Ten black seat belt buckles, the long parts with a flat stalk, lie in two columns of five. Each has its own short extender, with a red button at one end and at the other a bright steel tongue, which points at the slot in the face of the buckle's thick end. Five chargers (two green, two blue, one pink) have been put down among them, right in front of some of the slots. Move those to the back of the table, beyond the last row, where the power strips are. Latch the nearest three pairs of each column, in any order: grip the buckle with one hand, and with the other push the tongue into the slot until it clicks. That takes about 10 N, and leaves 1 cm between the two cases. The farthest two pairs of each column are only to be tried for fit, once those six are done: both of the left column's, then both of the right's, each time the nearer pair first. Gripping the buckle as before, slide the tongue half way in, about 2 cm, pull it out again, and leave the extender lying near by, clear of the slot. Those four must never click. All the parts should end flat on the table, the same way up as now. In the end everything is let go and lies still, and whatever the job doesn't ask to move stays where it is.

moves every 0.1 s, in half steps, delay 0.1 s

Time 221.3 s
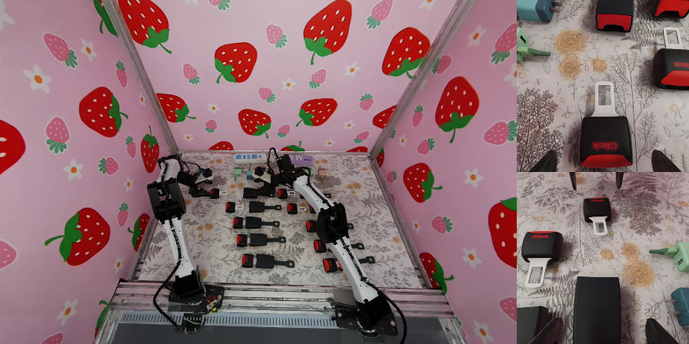C551 R490708394414551505503496600063 L436713393571570506508500400072

R504524498496502495500
R504516501
R502514501
R502514501
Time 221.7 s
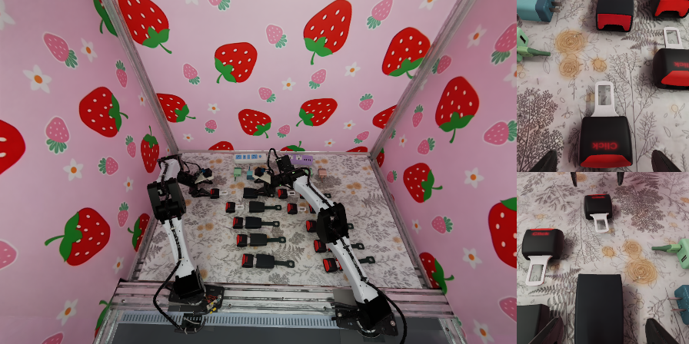C551 R490710393414552504503497600063 L436713393571570506508500400072

R503514499
R503512499
R501510498
hold
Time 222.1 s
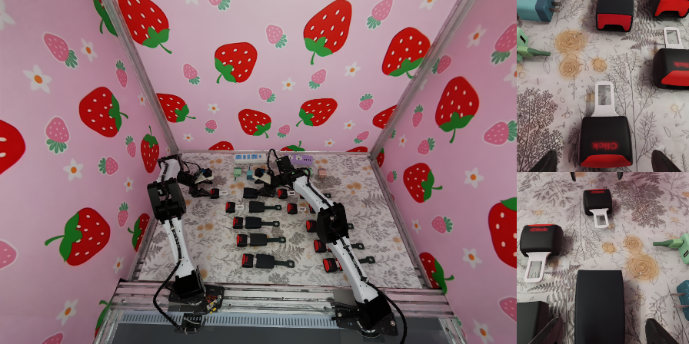C551 R490711393415553504504498600063 L436713393571570506508500400072

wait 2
R492510494500498500500 L516502501500498500500
R485518490 L531506501
R485530490498498499500 L531520501500496500500
R489532495498498499500 L526522505
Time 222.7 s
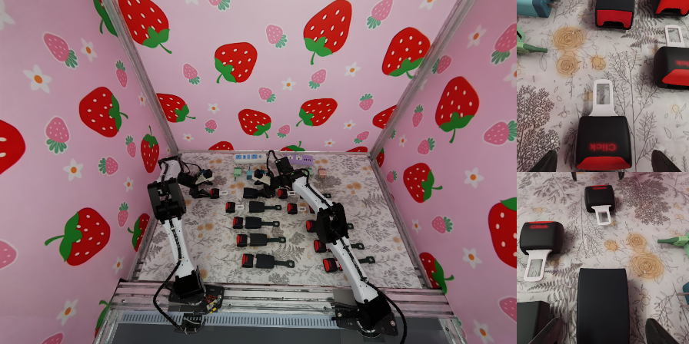C551 R489714392416554503503499600063 L437715392571570505510498400072

R493518503 L519510511507498500500
R500522507 L513504513509498501500
R502522508 L509502511509498501500
R502524508 L512504508507500500500
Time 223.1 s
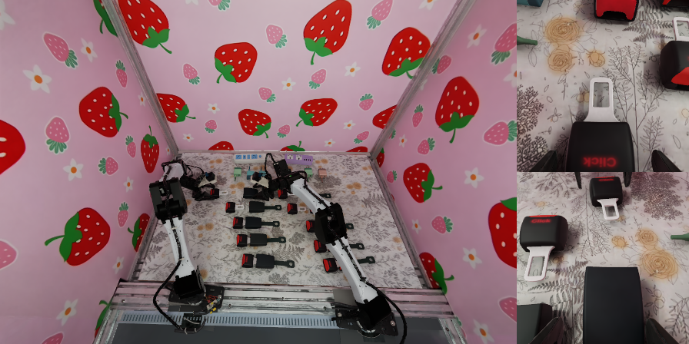C551 R488716391416554502502500600063 L438720392571570506511497401072

R503526507 L513504506
R503528507 L513504506
R504532505 L512510503
R502532504 L513510502
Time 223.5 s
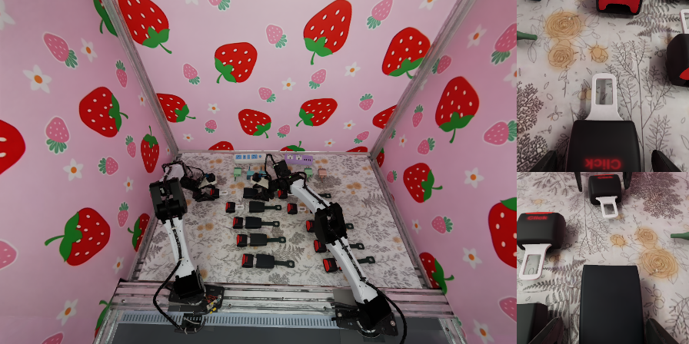C551 R488718391416554502502499600063 L438722393571570507511499401072

R502526504 L512506503
R504520505 L513504502
R504518505 L513502502
R504516505 L514500500
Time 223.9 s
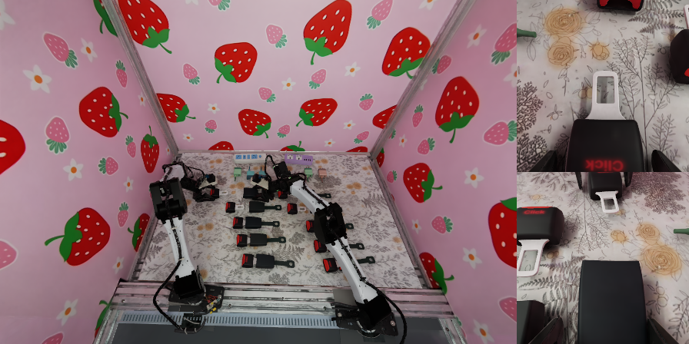C551 R488719391416554502502499600063 L438723393570571508511500401072

R502516504 L513500499
R503514502 L513500499
R503508502 L512498501
L511496502
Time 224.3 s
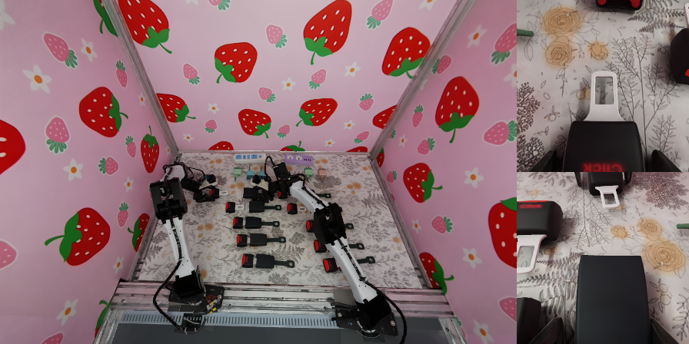C551 R488721391416554502502500600063 L439724393571571507511500401072

L506496502
L503494502
L501492503
L499492502
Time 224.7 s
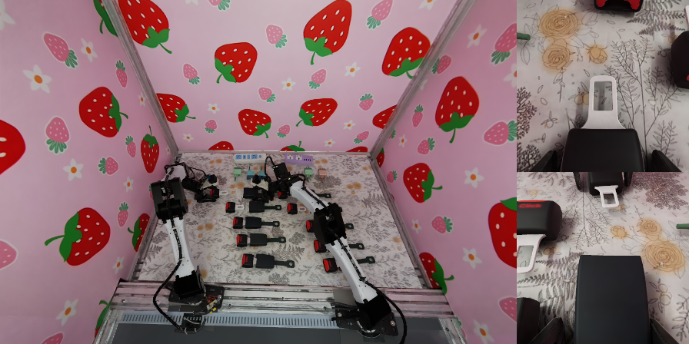C551 R488721391416554502502499600063 L440724393571570507510500401072

L499494502
L499494502
L499494502
L499494502
L499494502
L497496501
L497496501
L499496502
L499496502
L499496502
L499496502
L499496502
L499496502
R498498499500500500474 L499496502500500500469
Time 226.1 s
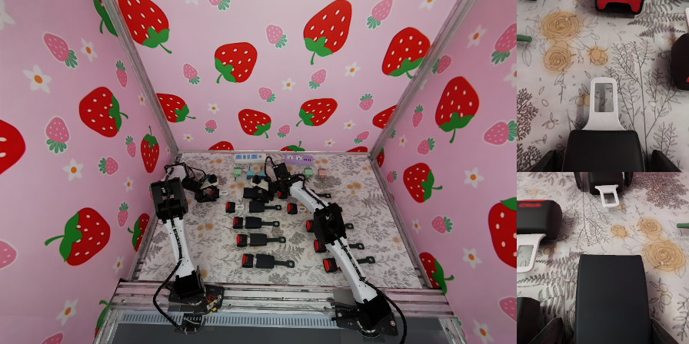C551 R488722391416554502502499600063 L440724393571570507511500401072

R500498500500500500474 L500496500500500500469
R499500497497498501486 L500496500500500500483
R499500497498500499490 L500496500500500500488
R499500497498500499490 L500496500500500500488
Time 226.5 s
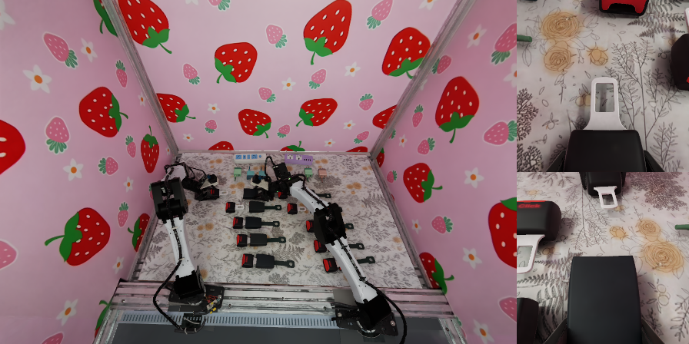C551 R488721391416554503502499600048 L440724393571570507511500401053

R499500497497500501490 L500496500500500500488
L519486501499504502490
L540474501501508503490
L559478501501512503490
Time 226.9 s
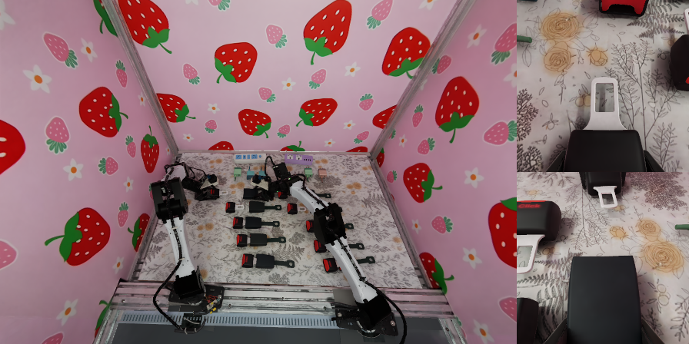C551 R488721391416554503502499600048 L441723393571570507510500401053

L567486501501512503490
L559496501498510503490
L545504501498504503490
L524504504
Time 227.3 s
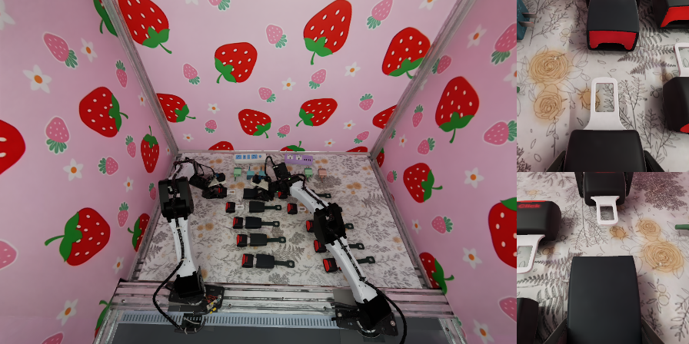C551 R488721391416554503502499600048 L451721393571570502503499400053

L518506505502502504490
L517508504
L519510503502504504490
L522510503502504504490
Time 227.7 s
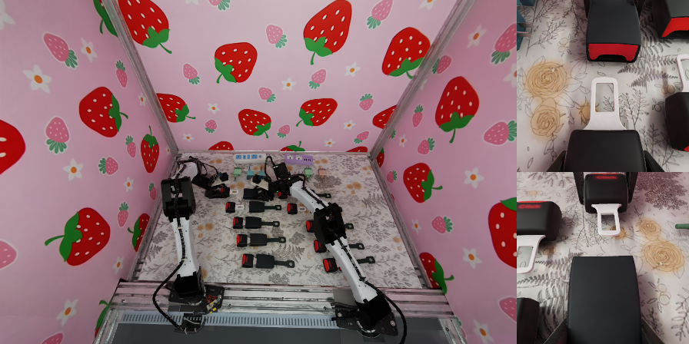C551 R488721391416554502503500600048 L454721393571570501502499400053

L522512500502506504490
L521514502502504504490
L516514501502504504490
L511514502
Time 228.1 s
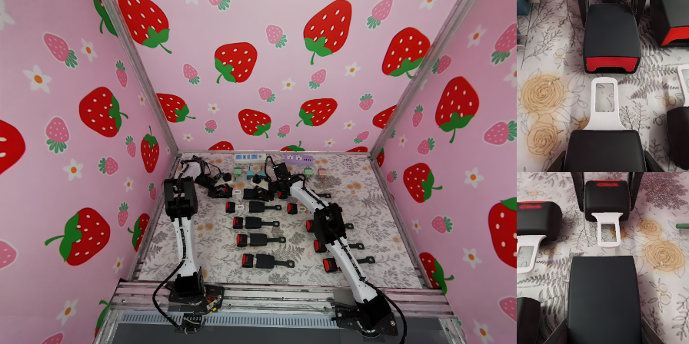C551 R488721391416554502502500600048 L458721393571570500500499400053

L504514501
L502514501
L500514500
L500512500
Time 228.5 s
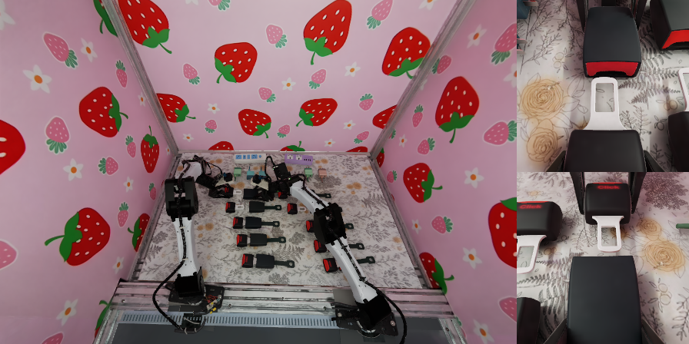C551 R488721391416554502502500600048 L458721393571570500499500400053

L500512500
L501512498
L502510497
L501508496
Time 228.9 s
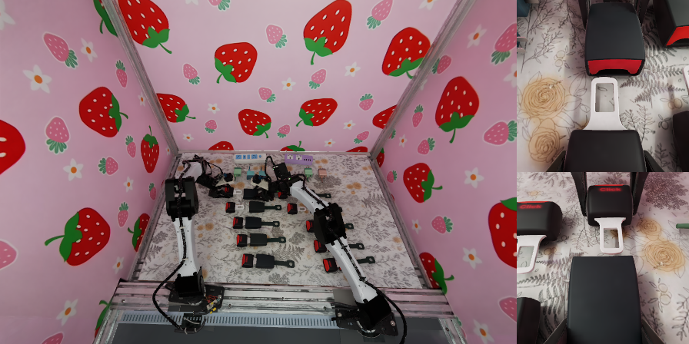C551 R488721391416554502502500600048 L458722394570571500499501400053

L499504497
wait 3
R499504497499500497490 L499504494
R501510496 L499508487498498499490
R499514494498500496490 L499508487
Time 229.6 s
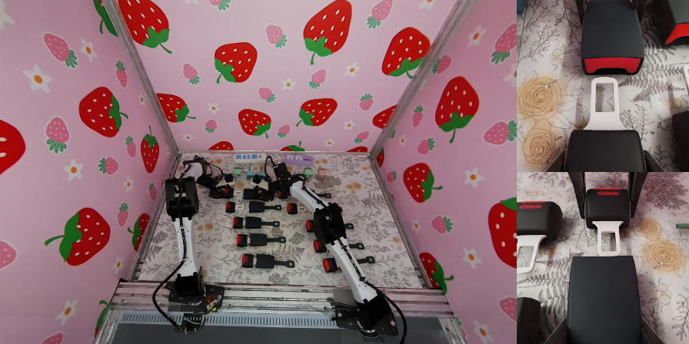C551 R488721391416554502502500600048 L459723393570572499499500400053

R502520494 L499500494
R501524491496500495490 L499506497499498502490
R501530491494500494490 L503512495498500503490
R501528491494500494490 L507514493
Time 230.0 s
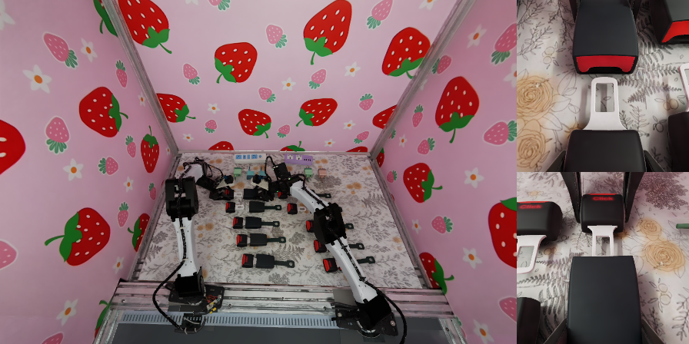C551 R488721391416553502502500600048 L459724392570571499499500400053

R501528491494500494490 L512514493
R501528491494500494490 L516514494
R501528491494500494490 L519514493
R501528491494500494490 L519514493497500505490
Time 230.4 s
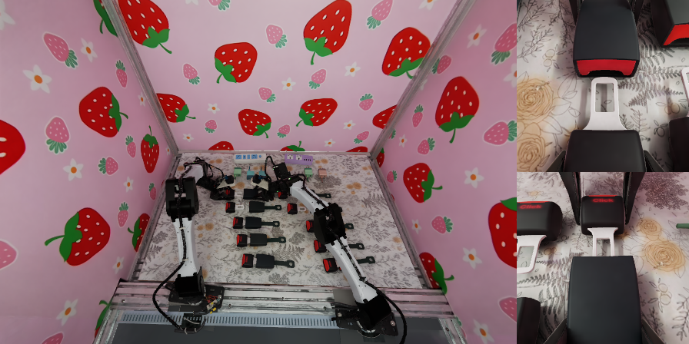C551 R488721391416554502502500600048 L460724392570571500500500400053

R501528491494500494490 L519514493497500505490
R501526491496500495490 L518512495496500502490
R500526493496500495490 L518510495497500498490
R500526493496500495490 L515508496
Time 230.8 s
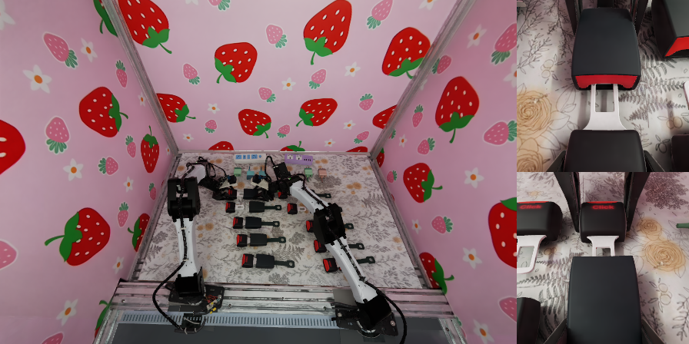C551 R488721391416554502502501600048 L463724392571571500500500400053

R502524494 L515506496
R500524493 L521504497
R500524493 L524502497499500497490
R500524493 L524502497
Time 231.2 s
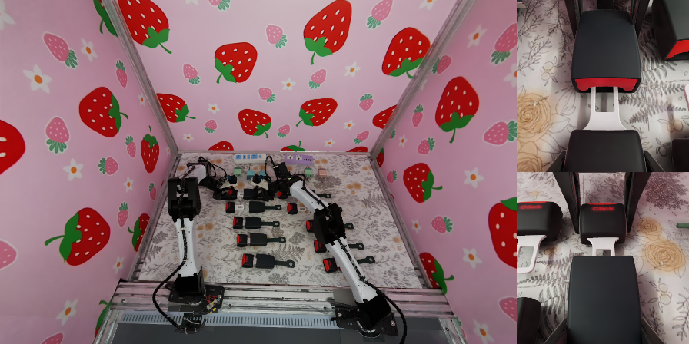C551 R488721391416554502502501600048 L463724392571571500500500400053

R500524493496500495490 L523502498
R500524493 L523502498
R500524493496500495490 L523502498
R500524493 L523502498
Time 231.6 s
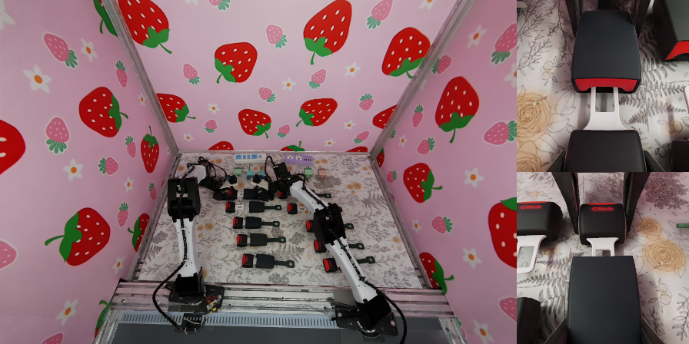C551 R488721391416554501502501600048 L463724392571571500501499400053

R500524493 L523502498
R500524493 L523502498
R500524493 L523502498
R500524493 L526502501
R500524493 L531500501
R500524493 L529500500
R500524493 L529502500
R500524493 L529502500503504495490
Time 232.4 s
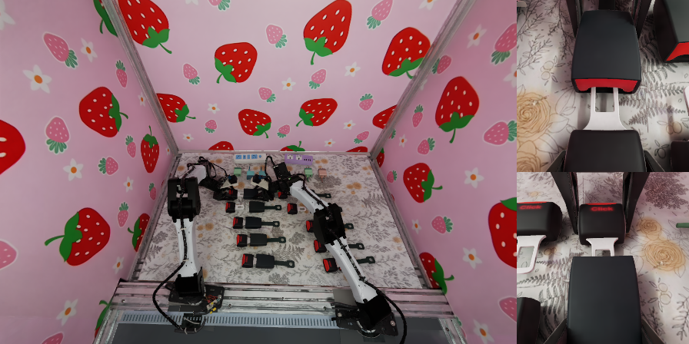C551 R488721391416554501502501600048 L464724391570571500502499400053

R500524493 L522502500
R500524493 L510500499
R500524493 L508500498
R500524493 L508500498
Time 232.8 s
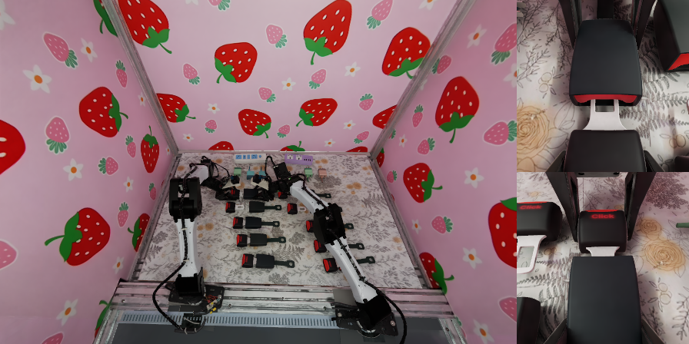C551 R488721391415553501502501600048 L466724392570571500500500400053

R500524493 L508500498
R500524493 L508500498
R500524493 L508500498
R500524493 L508500498
R500524493 L508500498
R505520496 L488496499
R507516500501500496490 L470492502
R507516500 L470492502
R506514502 L460494499
R508512503 L454496501
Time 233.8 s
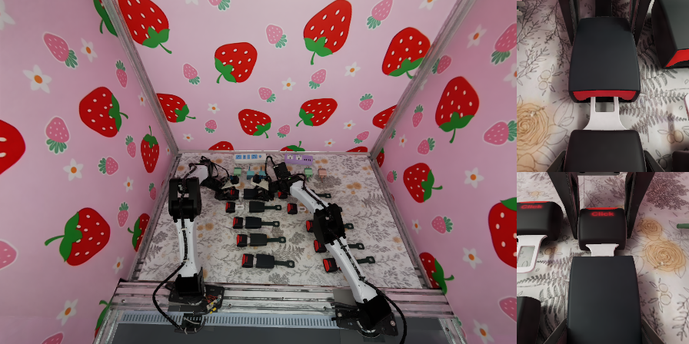C551 R488721391415553501502501600048 L465723391570571500500500400053

R508510506499502497490 L450498503
R508508506 L458502501
R508508506 L463504502
R510506507 L469506499
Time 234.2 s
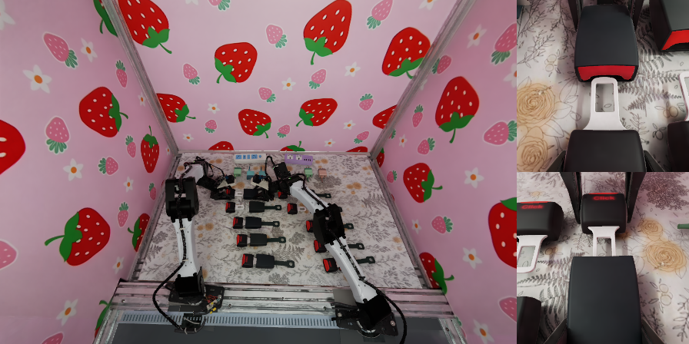C551 R488721391415553501501501600048 L460722392570571501500501400053

R510504507 L469508499
R510504507501504498490 L467508499
R509502508 L464508500
R510502507 L465508498
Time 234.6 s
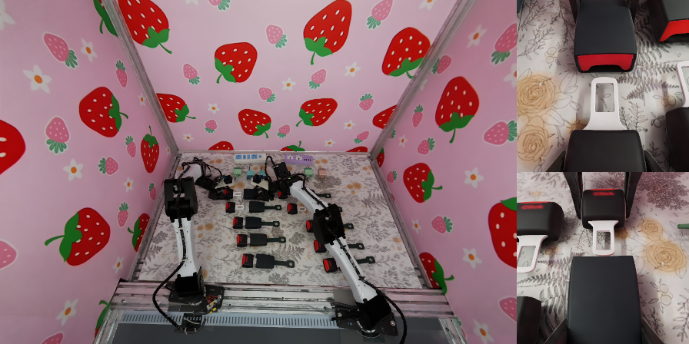C551 R488721391415552500501501600048 L458723392571571500499501400053

R509500508503504495490 L472508498
R511502509503504495490 L478508497
R511502509503504495490 L484506499
R509502508503504495490 L484506499
